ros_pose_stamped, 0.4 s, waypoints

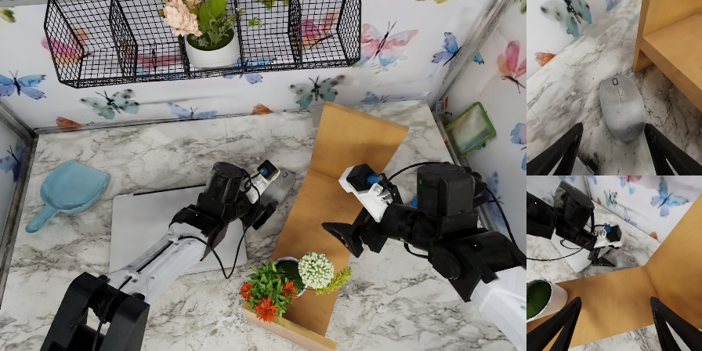R 372 -174 192, 56 60 -58, 73 -69 0, 93. L 492 -38 40, 50 -58 -64, -81 -57 -12, 83. Camera 151 1 767, 47 -6 -88, -12 -99 0
right_pose: {position: {x: 0.3723, y: -0.1739, z: 0.1920}, orientation: {x: -0.816, y: -0.352, z: -0.421, w: 0.183}}
right_gripper: {position: 0.0926}
left_pose: {position: {x: 0.4920, y: -0.0377, z: 0.0405}, orientation: {x: 0.789, y: -0.442, z: 0.401, w: 0.146}}
left_gripper: {position: 0.0831}

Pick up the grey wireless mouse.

right_pose: {position: {x: 0.3722, y: -0.1740, z: 0.1919}, orientation: {x: -0.816, y: -0.352, z: -0.421, w: 0.183}}
left_pose: {position: {x: 0.5008, y: -0.0665, z: 0.0249}, orientation: {x: 0.872, y: -0.345, z: 0.305, w: 0.166}}
left_gripper: {position: 0.0816}
